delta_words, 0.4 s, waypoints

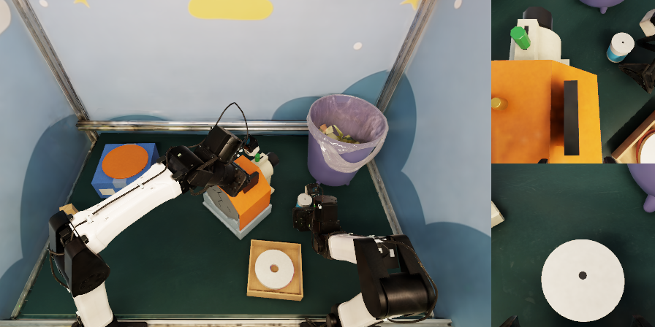R 219 835 500, -10 62 78, 99 0 12, 70. L 0 626 473, 46 76 46, 70 0 -71, 34. Camera 882, 1 76 64, 100 -2 0

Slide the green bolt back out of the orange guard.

R right 1 up 79 near 8 ccw 8 tipright 6 close 9 L right 0 tipaway 0 close 1
